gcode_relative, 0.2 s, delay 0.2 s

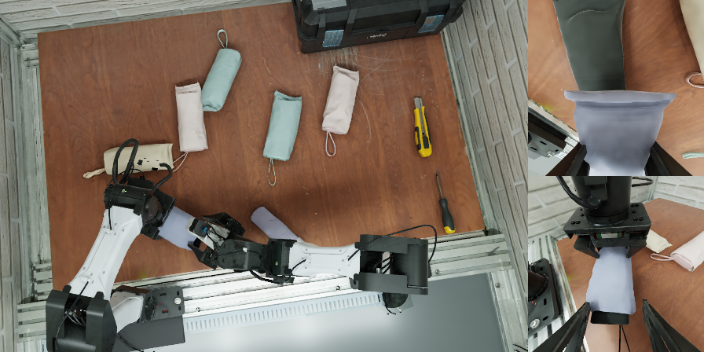R 147 134 108, 45 72 -53, 82 -57 -8, 70. L 204 233 75, -3 0 -100, 81 -58 -2, 53. Camera 67 4 1193, 17 -3 -98, -15 -99 1

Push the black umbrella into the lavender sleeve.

T1 G91 G1 X-5.7 Y-14.5 Z7.4 A0.4 B0.0 C-0.8 S70.0
T2 G91 G1 X0.0 Y-0.2 Z-0.4 A0.0 B0.0 C0.0 S42.4
